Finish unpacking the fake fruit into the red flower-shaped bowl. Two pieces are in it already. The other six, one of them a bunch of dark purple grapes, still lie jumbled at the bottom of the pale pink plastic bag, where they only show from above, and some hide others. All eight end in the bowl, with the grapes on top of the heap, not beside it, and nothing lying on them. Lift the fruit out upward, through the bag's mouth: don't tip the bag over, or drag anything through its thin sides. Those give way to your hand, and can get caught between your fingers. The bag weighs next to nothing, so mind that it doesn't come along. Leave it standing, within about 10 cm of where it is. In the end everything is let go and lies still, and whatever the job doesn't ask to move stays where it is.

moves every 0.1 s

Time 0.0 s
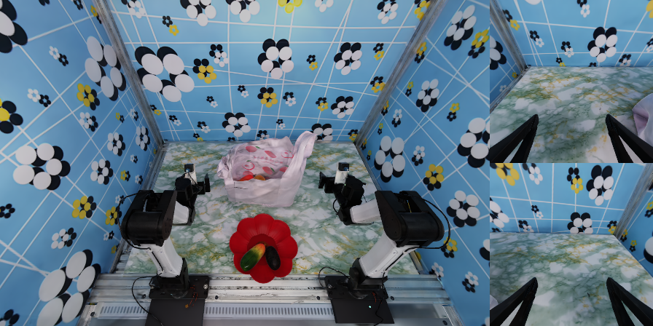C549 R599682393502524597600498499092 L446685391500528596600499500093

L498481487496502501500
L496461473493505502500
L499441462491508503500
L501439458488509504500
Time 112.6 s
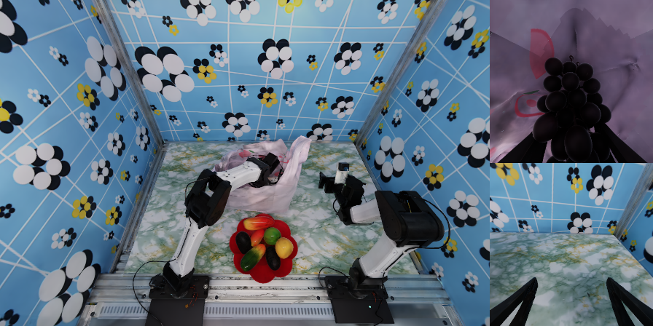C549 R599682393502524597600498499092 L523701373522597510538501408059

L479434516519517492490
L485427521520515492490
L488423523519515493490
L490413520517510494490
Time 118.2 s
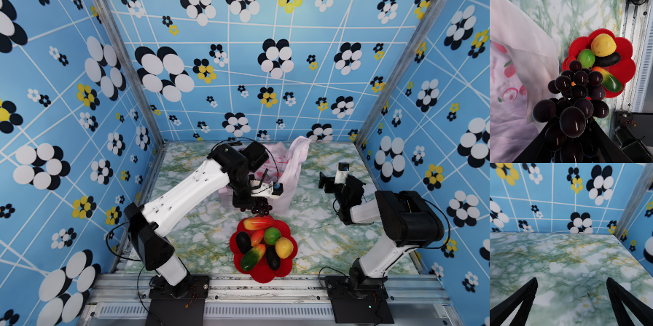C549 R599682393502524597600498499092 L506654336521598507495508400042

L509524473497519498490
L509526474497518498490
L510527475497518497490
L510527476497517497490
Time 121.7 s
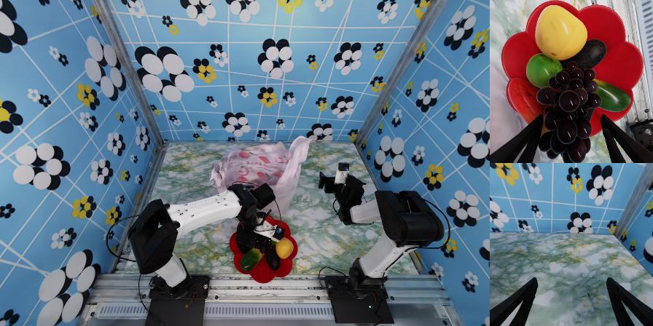C549 R599682393502524597600498499092 L510687321519598491463499407080

L498490501
L496479502
L495460503
L496444505500500498500
L496434503500500496506
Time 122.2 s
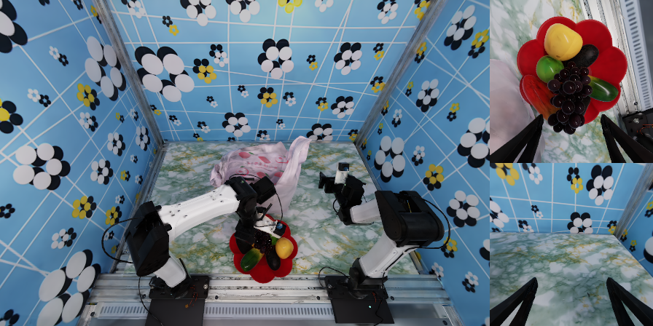C549 R599682393502524597600498499092 L511675322521597492462500407081

L493432500498500496506
L493433494496500494510
L495434490495500492507
L495456490495500495500
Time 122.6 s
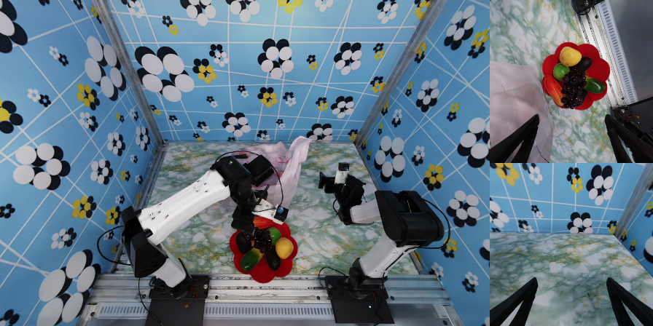C549 R599682393502524597600498499092 L511653322530595492463504407091

L495477492496500498500
L495495494496500501500
L497499498497500501500
hold
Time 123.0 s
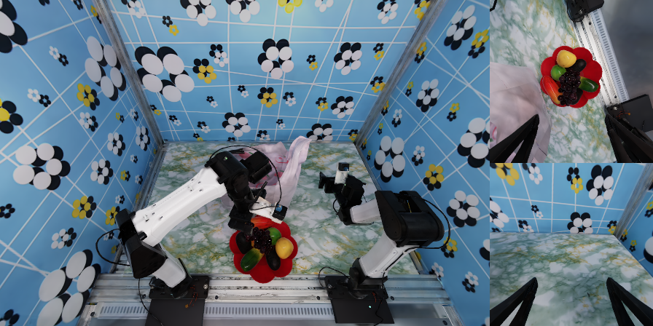C549 R599682393502524597600498499092 L509650319529595489463501407091

L501499502
L502499503
L503499503
L502499503
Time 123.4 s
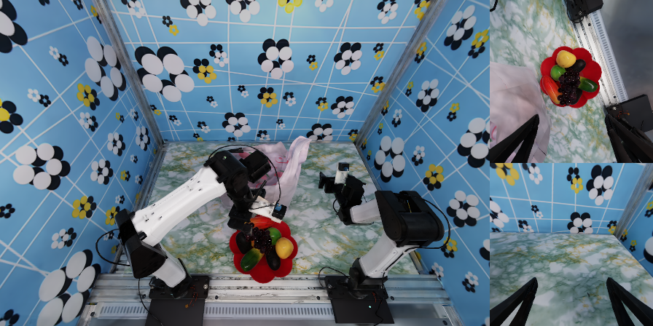C549 R599682393502524597600498499092 L509650320530595489463501407091

L502500502
L501502502
L501502501
hold
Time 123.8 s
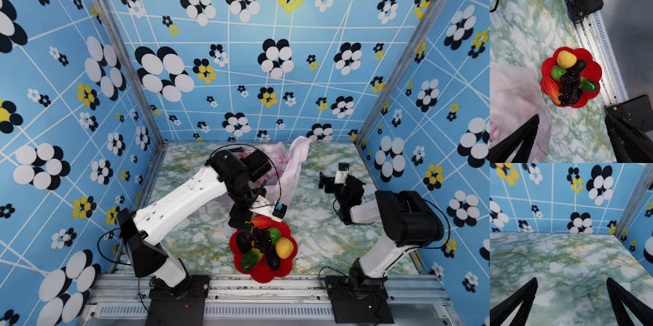C549 R599682393502524597600498499092 L509650320530595488463500407091

hold
hold
hold
hold
